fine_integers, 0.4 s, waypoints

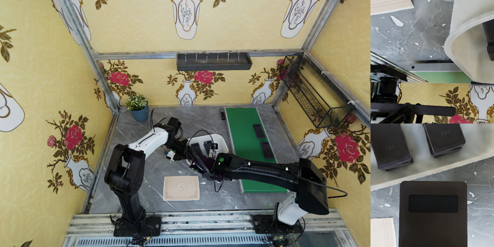R 216 -36 127, 49 -6 -87, -9 -100 2, 47. L 268 54 137, -22 -69 -69, 96 -26 -5, 3. Camera -119 85 871, 64 0 -77, -2 -100 -2
21607,-3615,12738,29948,-1289,7844,4700,26787,5358,13704,20015,15623,-9004,285

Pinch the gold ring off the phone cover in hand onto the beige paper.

22428,-18661,11290,30186,-522,7861,292,22997,12424,10501,21530,16171,-6947,0
